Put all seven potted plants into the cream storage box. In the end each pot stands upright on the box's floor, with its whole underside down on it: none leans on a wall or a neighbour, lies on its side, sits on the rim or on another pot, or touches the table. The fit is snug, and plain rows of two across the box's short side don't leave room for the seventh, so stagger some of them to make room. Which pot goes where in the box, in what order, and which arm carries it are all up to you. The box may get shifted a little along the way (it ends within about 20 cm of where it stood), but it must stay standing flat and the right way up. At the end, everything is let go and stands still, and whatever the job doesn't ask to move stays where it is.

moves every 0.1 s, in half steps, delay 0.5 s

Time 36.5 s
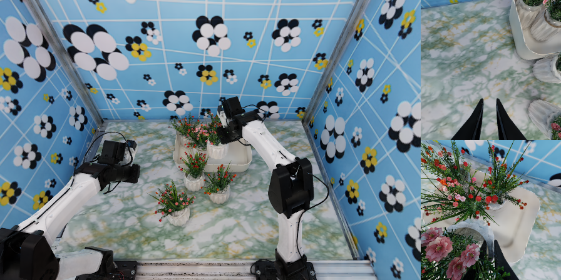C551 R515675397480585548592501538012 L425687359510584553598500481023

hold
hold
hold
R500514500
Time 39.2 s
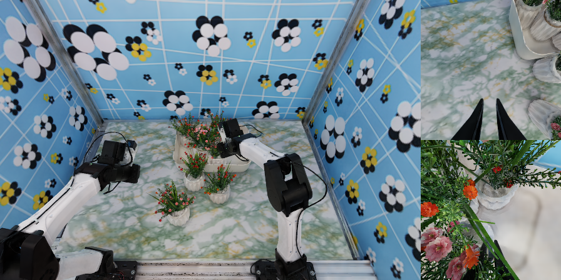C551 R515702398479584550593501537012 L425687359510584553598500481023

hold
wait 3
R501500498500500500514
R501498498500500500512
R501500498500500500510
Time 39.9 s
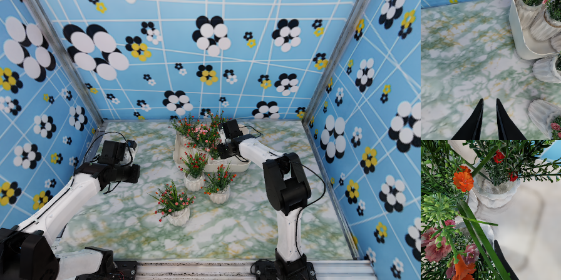C551 R515703397480584550593500537012 L425687359510584553598500481023

hold
hold
hold
R501478498
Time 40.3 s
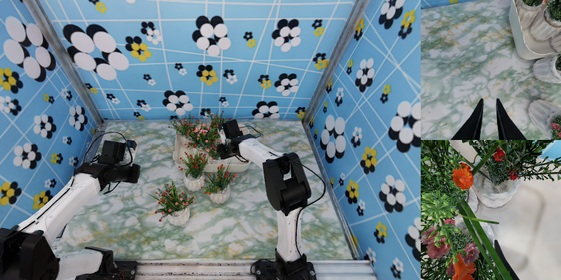C551 R515703397480584550593500538023 L425687359510584553598500481023

R501454498
R499414497
R494374499
R471388476504492502500
R448422449502484501500
R411472404496472498500
R376502379493462497500
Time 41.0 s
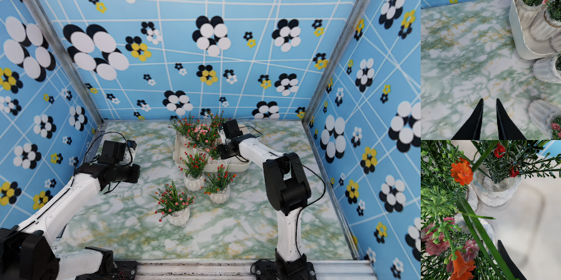C551 R515701397480586548593500537023 L425687359510584553598500481023

R357516363493456495510
R355510367496456498510
R366522381500460500506
R380536395504464502500
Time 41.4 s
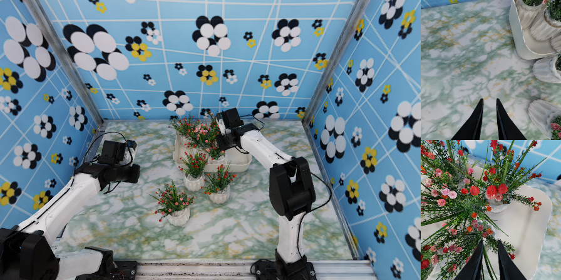C551 R509685394476582551591500542023 L425687359510584553598500481023

R413538429503474503500
R440530458505484504500
R466514487505494504500
R483512499
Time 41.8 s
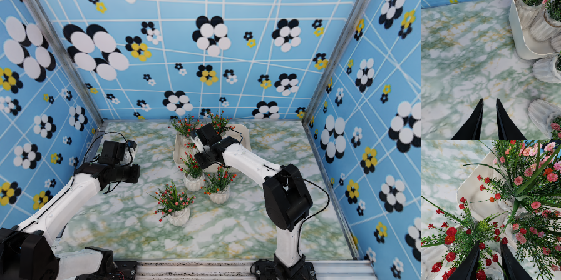C551 R485690371466585539577501564033 L425687359510584553598500481023

R493512501
R494514499
R494514498
R496514498
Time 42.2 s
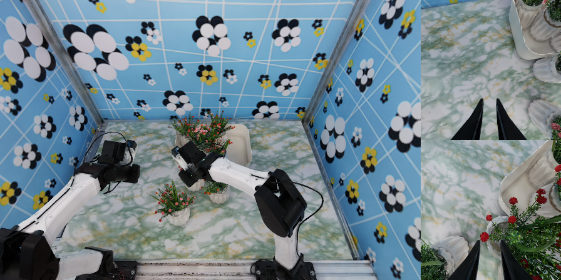C551 R474695361460584536568501573033 L425687359510584553598500481023

R497514497
R497512497
R497506497
hold
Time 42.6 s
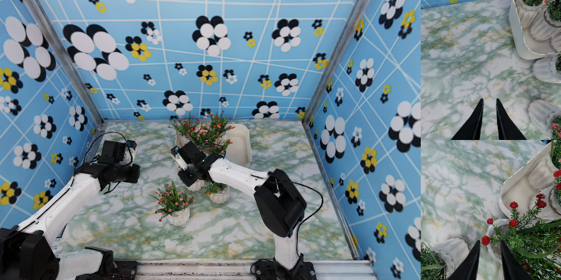C551 R473694362459584537568501573033 L425687359510584553598500481023

hold
hold
hold
R500514500
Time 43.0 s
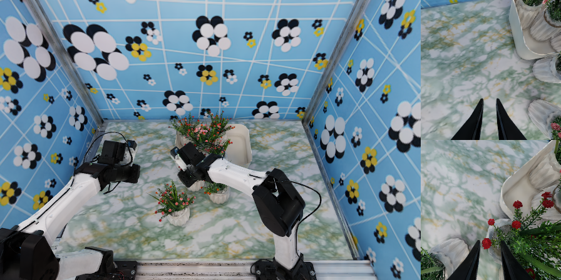C551 R473696361460584536568501574033 L425687359510584553598500481023

R500526500
R500538500
R498544499
R497530503
R494514504
R493500506
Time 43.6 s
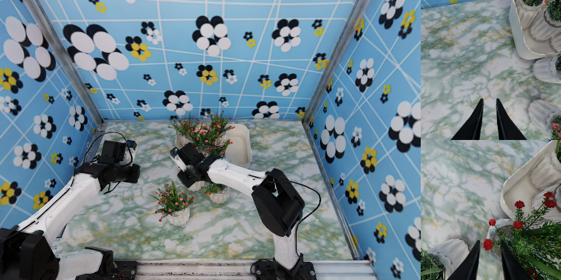C551 R473697361460584536568501573033 L425687359510584553598500481023

R494496504
R497498501
hold
hold
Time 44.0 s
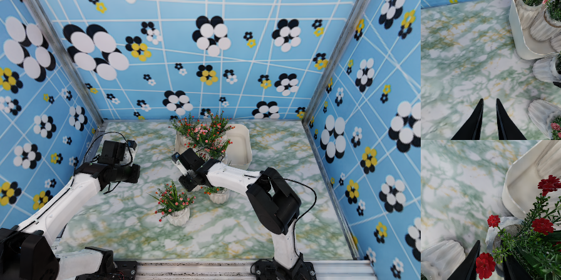C551 R474704361461585535568500573033 L425687359510584553598500481023

hold
R500498500500500500467
R500498500500500500467
R500498500500500500488
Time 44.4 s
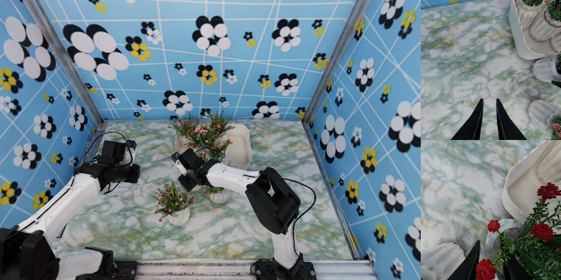C551 R473703361460584536568500573033 L425687359510584553598500481023

R501498498500498500489
R501500498500498500489
R501500498500498500489
R501474498
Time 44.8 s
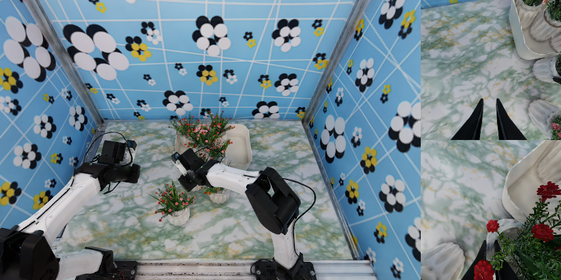C551 R473704361460584537568500573012 L425687359510584553598500481023

R501450498
R501400498
R497348501
R494304508506500507490
R497282507507500509490
R526320520508506508490 L510500491500506500511
R552364536507510505490 L521500483500510500510
R588422564502520501490 L559500456500526500506
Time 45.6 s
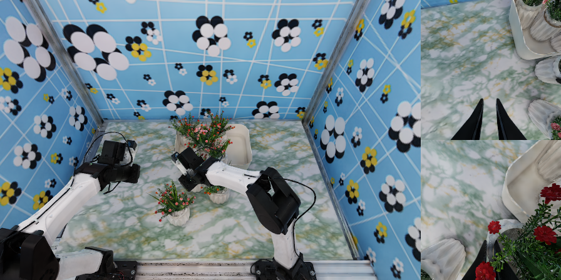C551 R474699360464587533568500573012 L425687359510584553598500481023

R614450593501528498490 L593502431498542499500
R622458616504532502490 L627504405498558499500
R614464624507530503490 L637506391496564500500
R608468623507528503490 L642516385495566502500
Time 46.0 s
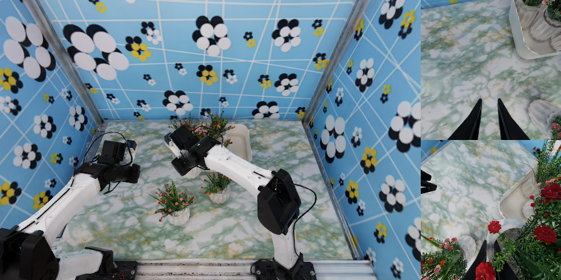C551 R471674364461584536569501572012 L425686359510584553598500481033

R604468622507528503490 L640524384495566502500
R606464622507528503490 L626548391495560502500
R608464623510528502490 L616562404497554503500
R602478612508526501490 L585558439500536500500
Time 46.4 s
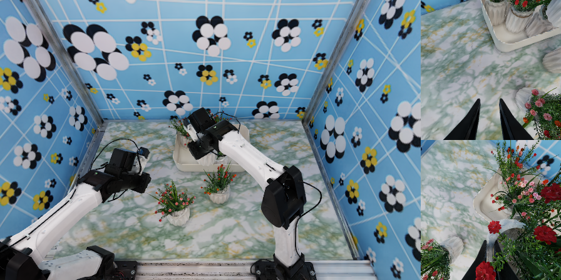C551 R491672381470586541582501557012 L443685347525583550589500455033

R597492599506524501490 L563546466501522498500
R569498567504516502490 L534520491502508494500
R549496543504510502490 L523504503502502494500
R526482520506504501490 L514500502
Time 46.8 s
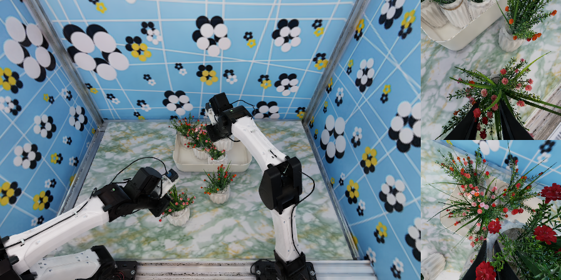C551 R508672401478586547591501541012 L465691327540585535565500424033

R512466512510502502490 L511502500
R506458511512500503490 L510504498
R506456511512500503490 L508506497
R506456511512500503490 L505504498
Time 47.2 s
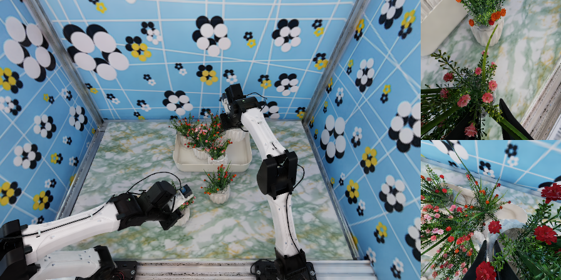C551 R520677414485587548596501529012 L471697323543585531558500418033

R504456511512500503490
R504464511510500502490
R506474507508500501490
R506484502
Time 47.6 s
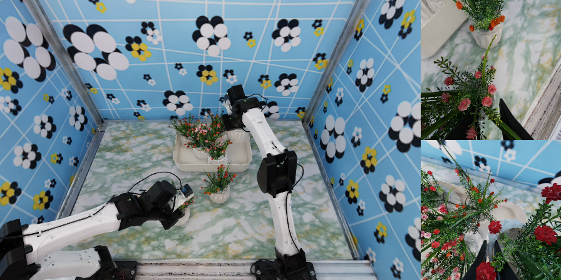C551 R521678414485587547596501529012 L472697323544584531557500418033

R506490502
R504490502
R502488501
R500488500
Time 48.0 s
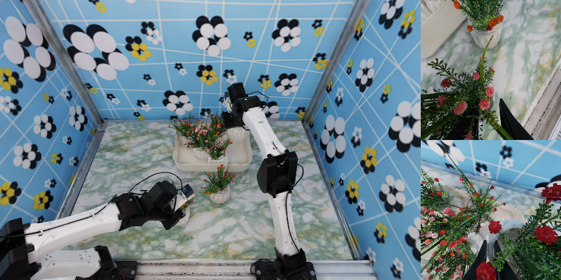C551 R521674416484585550596501529012 L472697323544584531558499418033

R501488498
R501488498
R501490498
R500494500
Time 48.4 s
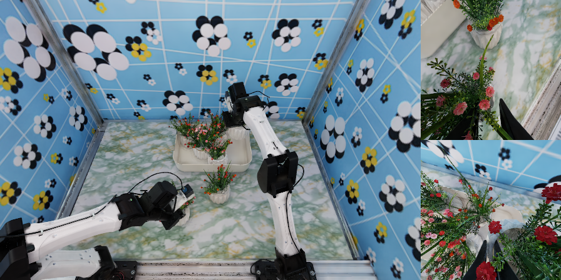C551 R521675416484585550596501529012 L472697323544584530558499418033

hold
hold
R500504500
hold
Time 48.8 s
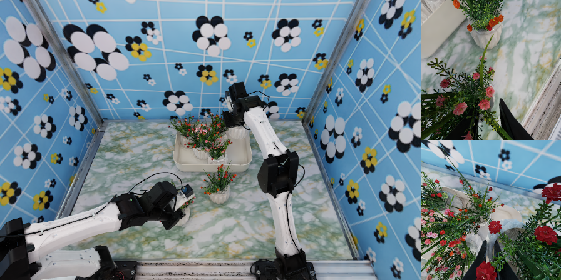C551 R521673416484585551596500529012 L472697323544584530558499418033

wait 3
R502518501 L503514499
R502532501 L506526501
R504548502 L504540500
R503550503 L504544502
R500542509506500502490 L505530504
R497536512509500504490 L507514505504498495500
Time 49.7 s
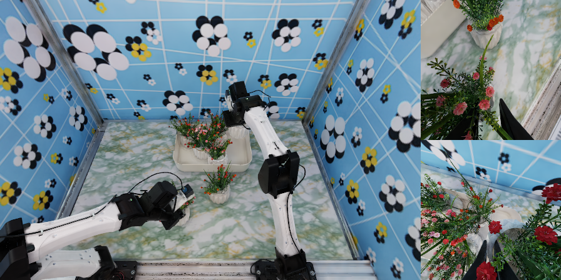C551 R521673416484584552596500529012 L472697323544584530558499418033

R495534515511500505490 L508502508504498495500
R494540515509500504490 L504500506
R494544515509500504490 L502498505
R494546515509500504490
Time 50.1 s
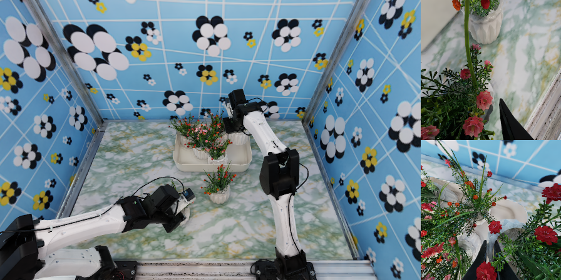C551 R523685414486587547596500529012 L472704322543586529557499418033

R495546511507500503490
R495540511507500503490
R494524513507500503490
R494514513507500503490
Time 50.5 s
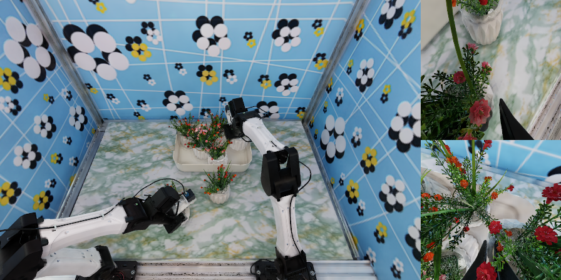C551 R523694414485587548596500529012 L473704322544585530557499418033

R495506511
R495508507
R497508501
R498510499
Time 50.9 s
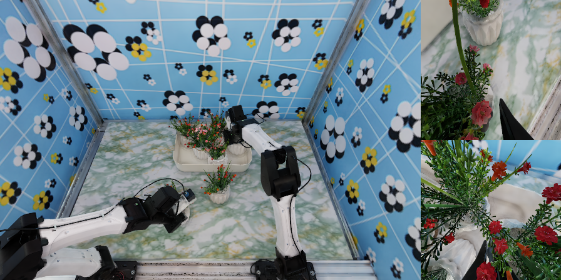C551 R523702414485586549596500529012 L473704323544584531557500418033

R498508499
R498506499
R498506499
R498506499
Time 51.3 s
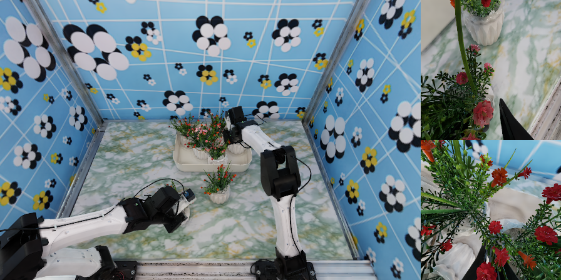C551 R522702415484584551596500529012 L473704323544584531558500418033

R498506499
hold
R498504499
hold
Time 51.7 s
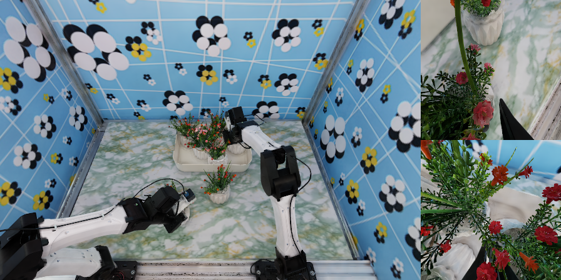C551 R522702415484584551596500529012 L473704323544584531558500418033

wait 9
R500502500498500499514 L500500500500500500467
R500502500498500499513 L500500500500500500468
R500502500498500499510 L500500500500500500487
R499504497 L500500500500500500490
R500504496 L500500500500500500490
R500506496 L500500500500500500490
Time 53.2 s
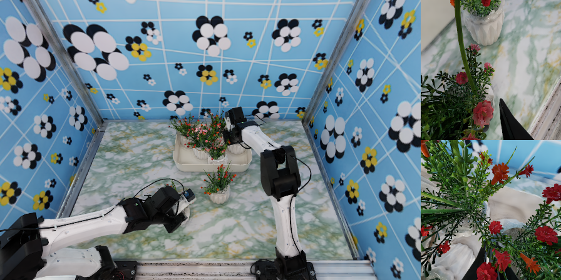C551 R522702415484584552596500529013 L473704323544584531558500418014

R501486494 L501476498
R501464494 L500452500
R503418493 L499402502
R504384486 L504352506
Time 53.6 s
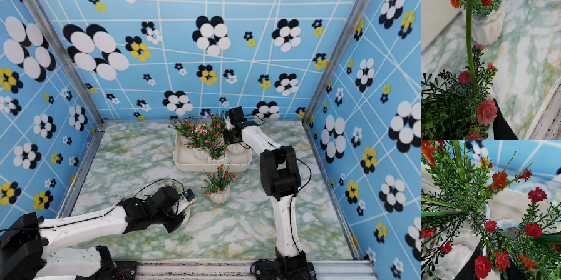C551 R522701416484584553596500529024 L473704323544584531558500418011

R517396457494502499500 L513314541506494492490
R530428426490502498500 L513310567505490493490
R552482374485506495500 L506364607501482498490
R565498351488508497500 L502424636498478506490
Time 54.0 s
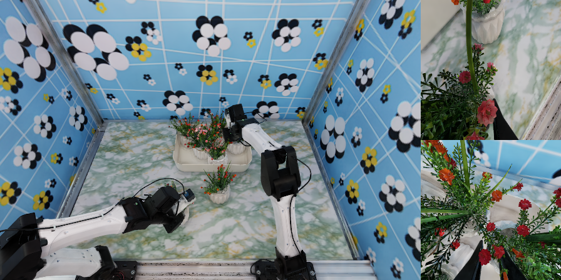C551 R522695417484583553596500529024 L472703322541587529558500418011

R574498345496510498500 L501474653495478507490
R574484360506512501500 L509484661498478504490
R573484368510512502500 L518474669505478498490
R571492367510512502500 L525462674509478493490
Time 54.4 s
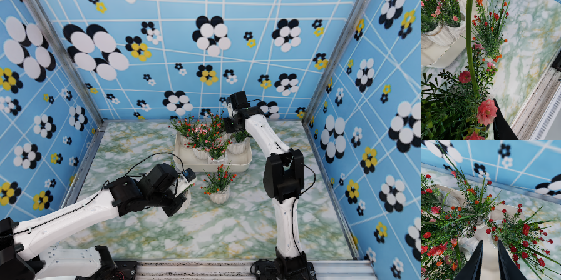C551 R524681410484584552596500529024 L476673333545582535563499422011

R566514374508510501500 L523470667511480494490
R560530382506510501500 L518484654509478493490
R545536417504508500500 L511494610506484496490
R530534446 L506496572506488496490
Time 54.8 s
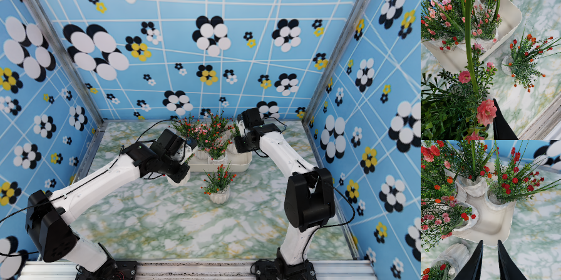C551 R535681383486586549597501525024 L476675360532587536576499435012

R516522479 L502482536506494496490
R510514491 L502468520509496495490
R507508499 L501460518511498496490
R506506496 L501462518511498496490
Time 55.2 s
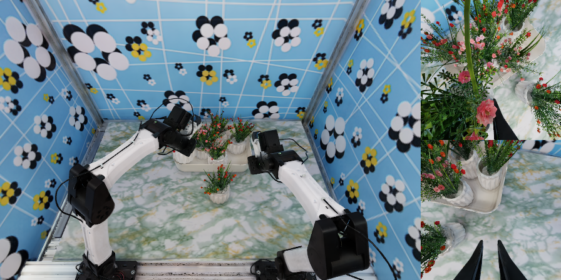C551 R545684362488585552598501520024 L480677385529586541582499443012

R506508496 L501464518511498496490
R507508494 L501466518511498496490
R505508493 L502470516511498496490
R503504497 L499480513507498499490
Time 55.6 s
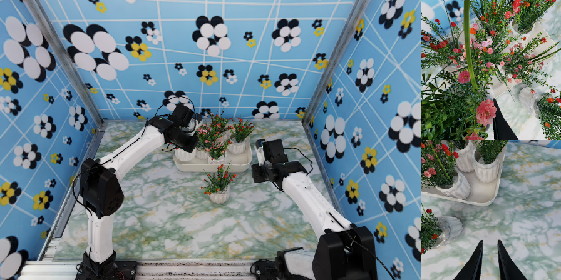C551 R546685360489584553598501519024 L480679387528587540583498445012

L499488508
L501490507
L501496503
hold
